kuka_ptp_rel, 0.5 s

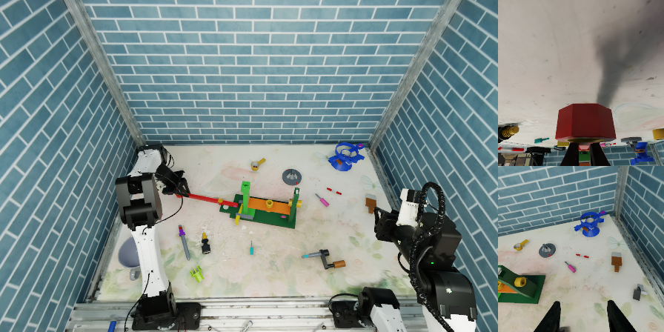R joints -6 27 51 -49 -1 6, 204 -323 299, 90 -6 -44, -13 -99 -11, 44. L joints 10 136 113 -77 27 -65, 427 303 56, -7 -47 -88, 98 -22 4, 12. Camera -126 62 903, 64 -1 -77, -1 -100 1

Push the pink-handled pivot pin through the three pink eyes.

R: PTP_REL {A1 -0.41, A2 -0.23, A3 0.32, A4 -0.77, A5 0.69, A6 -0.42}
R: GRIP(44.2)
L: PTP_REL {A1 0.05, A2 0.24, A3 0.24, A4 -0.19, A5 0.10, A6 0.22}
L: GRIP(0.0)
